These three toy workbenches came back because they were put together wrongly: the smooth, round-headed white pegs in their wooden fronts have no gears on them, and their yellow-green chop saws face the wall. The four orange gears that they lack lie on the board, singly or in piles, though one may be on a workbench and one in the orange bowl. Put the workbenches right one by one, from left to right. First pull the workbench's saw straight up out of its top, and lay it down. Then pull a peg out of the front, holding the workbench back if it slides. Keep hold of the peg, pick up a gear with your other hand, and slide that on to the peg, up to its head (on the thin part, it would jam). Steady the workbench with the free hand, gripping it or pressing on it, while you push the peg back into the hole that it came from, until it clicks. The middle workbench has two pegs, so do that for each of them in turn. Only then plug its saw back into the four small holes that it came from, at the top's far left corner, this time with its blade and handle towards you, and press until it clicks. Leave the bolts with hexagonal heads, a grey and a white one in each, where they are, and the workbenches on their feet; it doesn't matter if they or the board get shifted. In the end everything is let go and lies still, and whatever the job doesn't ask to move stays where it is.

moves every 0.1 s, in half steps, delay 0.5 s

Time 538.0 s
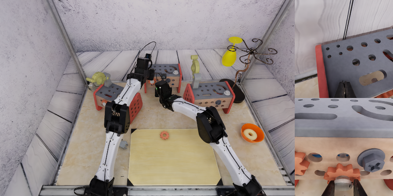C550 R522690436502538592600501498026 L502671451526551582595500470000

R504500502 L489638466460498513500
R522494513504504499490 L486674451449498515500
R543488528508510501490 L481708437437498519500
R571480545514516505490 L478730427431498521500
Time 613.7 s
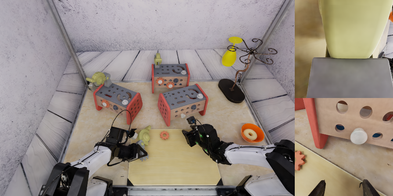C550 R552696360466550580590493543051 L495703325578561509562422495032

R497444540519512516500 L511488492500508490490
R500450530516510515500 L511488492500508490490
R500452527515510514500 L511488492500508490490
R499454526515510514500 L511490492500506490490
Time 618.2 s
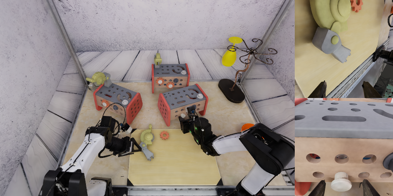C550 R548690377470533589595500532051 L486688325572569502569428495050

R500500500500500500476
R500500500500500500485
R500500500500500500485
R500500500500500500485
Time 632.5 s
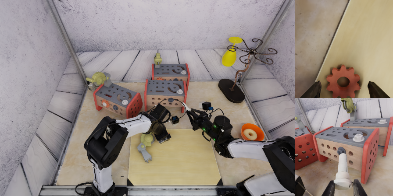C550 R552671372446513583584519551026 L523705356541590518540500408066

L500502503
L500500503
hold
hold
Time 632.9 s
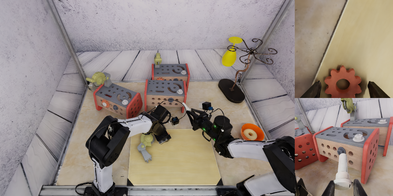C550 R552671372446513583584519551026 L523709356538591516540500408066

hold
L499500498497500500472
L499500498497500500472
L499500498497500500484
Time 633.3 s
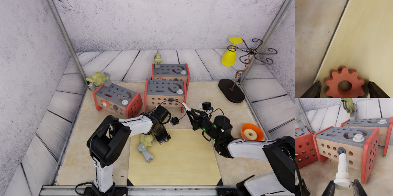C550 R552671372446513583584519551026 L523709356538591518541501409066

L500500497497500500488
L500500497498500501488
L500500497498500501488
hold
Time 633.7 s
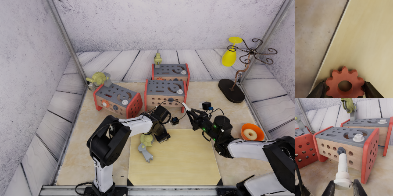C550 R552671372446513583584519551026 L523709356538591518541501409050

hold
L499498498
L499496498
L500484500499500498490
L500472503498498497490
L501450514489492486490
L501430524481486474490
R494494492506492498490 L499410546467474455490
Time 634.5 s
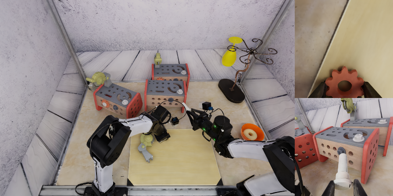C550 R552671372446513583584519551026 L522709356538591517541500409050

R488488484512486499490 L493400555451468441490
R474474455525466497490 L499388553440468430490
R464456432539450496490 L506384545433472423490
R458446424546446495490 L515370526426482418490
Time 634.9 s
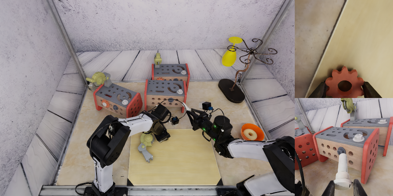C550 R552671372446513583584519551026 L522706356539591514542496409050

R452440426552446496490 L520354513424490414490
R451448451543458498490 L521340502427498415490
R455462476532470499490 L520336493430504415490
R459480498519484498490 L518364481442508431490
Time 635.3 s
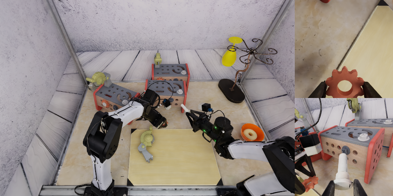C550 R550671368438510578578516560026 L520690370563577505554461425050

R460488513512490499490 L517394475454510445490
R466486515510494500490 L513432478468510464490
R476488515507498500490 L510456483482506476490
R486492511507498500490 L507472490492506483490
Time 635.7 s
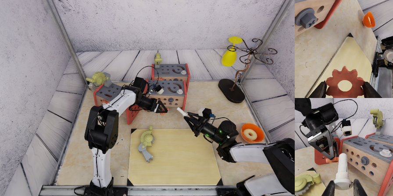C550 R545665360424498565565504576026 L522673375586551492539426446050

R489494508 L505480494499504488490
R492496509 L502482493502504489490
R493496508 L501484494503504490490
R493494508 L501486494504504492490
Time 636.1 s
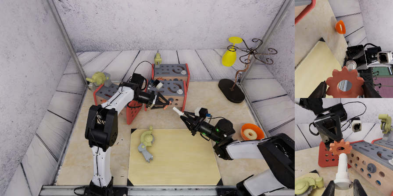C550 R540663361421495560561500580026 L524659373595526481518408466050

R493494508 L501488494504502492490
R495496506 L499490496505502494490
R497498502 L499490496504502495490
L499484498505502496490
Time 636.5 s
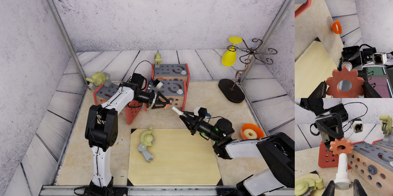C550 R540663361420495560560500580026 L524658373595523481516407468050

L499484498506500498490
L500486500506500498490
L500488500
L499488498
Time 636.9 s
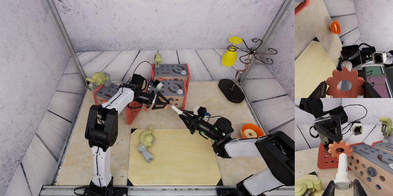C550 R539663362420494560560498580026 L525658373596521480514406469050

L499488498
L499490498
L500494500
hold
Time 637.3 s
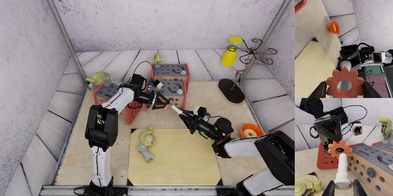C550 R539662362420494560560498580026 L525658373596520480513406468050

hold
hold
R498500501
hold
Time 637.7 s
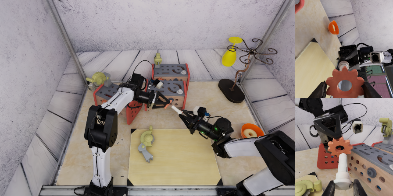C550 R539662362420494560560498580026 L525657373596520480512407466050

R496498501
R496498501
R493498500
R491498502
R491498502499502498490
R492500503
R493502508498506497490
